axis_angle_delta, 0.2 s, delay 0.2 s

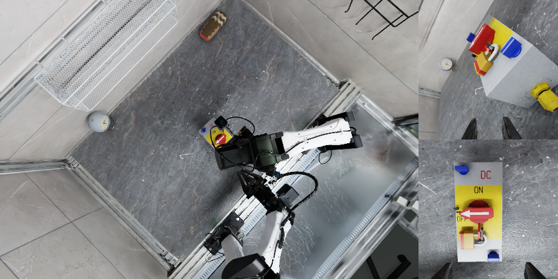R 257 2 226, 30 -3 -95, -7 -100 1, 66. L 141 59 126, 96 -5 -28, -26 -57 -78, 24. Camera 289 91 928, 5 -5 -100, -73 -68 0

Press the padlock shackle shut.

right position: 0.0 -0.1 0.4; rotation: 0.14 -0.95 0.29 0.7; gripper: 6.6
left position: 0.0 0.0 0.0; rotation: 0.80 -0.60 -0.02 0.1; gripper: 2.4
